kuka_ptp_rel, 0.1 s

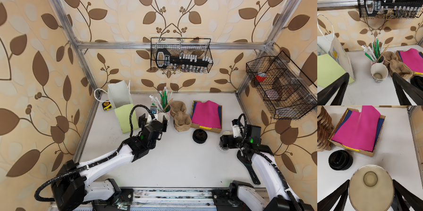R joints -11 57 36 -30 -10 -11, 274 -328 119, 64 5 -77, 7 -100 -1, 88. L joints -50 72 48 2 -42 -13, 327 97 252, 95 -8 -29, -9 -99 -4, 91. Camera -120 68 893, 63 1 -77, 1 -100 0

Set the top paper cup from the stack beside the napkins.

R: PTP_REL {A1 0.16, A2 0.04, A3 0.27, A4 -0.18, A5 0.06, A6 0.01}
R: GRIP(86.3)
L: PTP_REL {A1 1.72, A2 2.98, A3 5.36, A4 -4.08, A5 -2.97, A6 -0.81}
L: GRIP(73.7)
